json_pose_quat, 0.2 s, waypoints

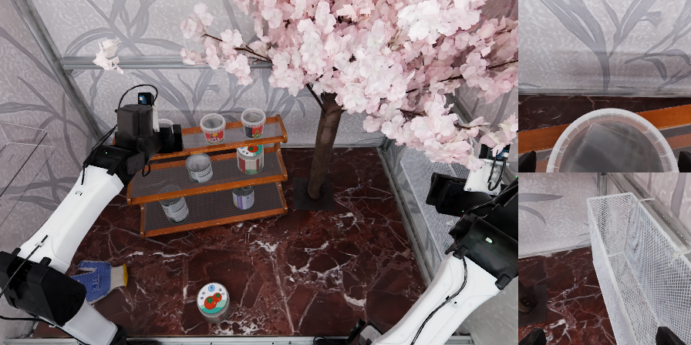R 252 -465 410, 88 -25 -40, -26 -96 3, 78. L 481 207 340, 88 2 -48, 2 -100 1, 93. Camera -112 -58 887, 63 0 -77, -1 -100 0
{"right": {"position": [0.252, -0.465, 0.410], "rotation": [0.084, 0.830, -0.103, 0.542], "gripper": 0.078}, "left": {"position": [0.481, 0.207, 0.340], "rotation": [0.003, -0.860, -0.012, -0.511], "gripper": 0.093}}

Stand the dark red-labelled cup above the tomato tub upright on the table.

{"right": {"position": [0.272, -0.415, 0.400], "rotation": [0.087, 0.821, -0.099, 0.556], "gripper": 0.093}, "left": {"position": [0.482, 0.205, 0.338], "rotation": [0.004, -0.859, -0.007, -0.512], "gripper": 0.081}}
